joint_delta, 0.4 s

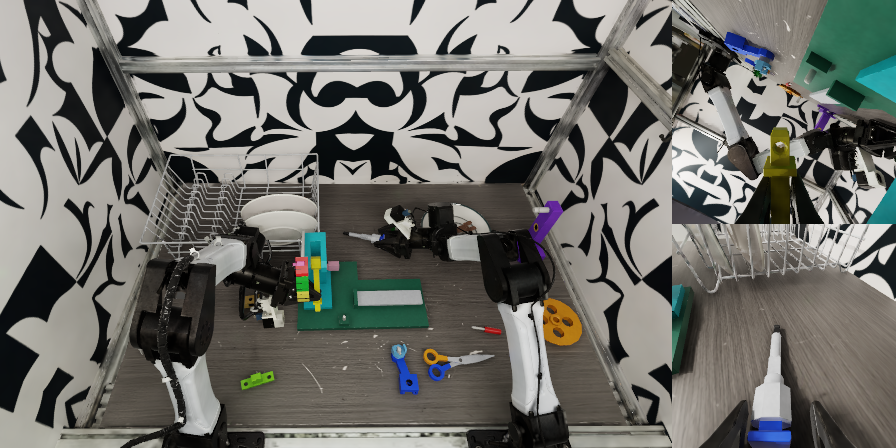R joints 11 143 90 15 -55 -33, 525 -70 19, 29 89 -36, 95 -31 0, 45. L joints -6 107 66 -53 71 -115, 289 107 126, -15 -93 -33, 87 3 -49, 12. Camera -125 73 887, 63 -2 -78, -1 -100 1

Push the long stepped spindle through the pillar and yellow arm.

R505504501504501501501 L500500500500500500488
